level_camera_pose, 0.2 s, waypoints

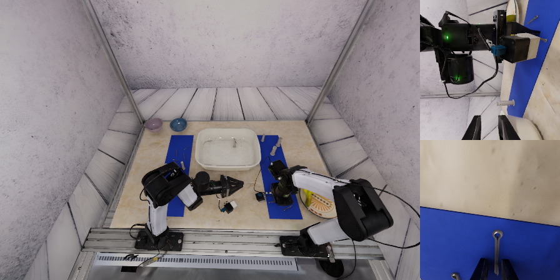R 294 847 336, 2 100 -1, -10 1 99, 11. L 110 738 369, 99 4 13, -4 100 -2, 16. Camera 862, -3 76 65, 100 4 0
R574712334502600499490501599011 L528684342599504513496600498016

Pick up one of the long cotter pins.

R573712334501600499490501600000 L527685342599504512496600498014
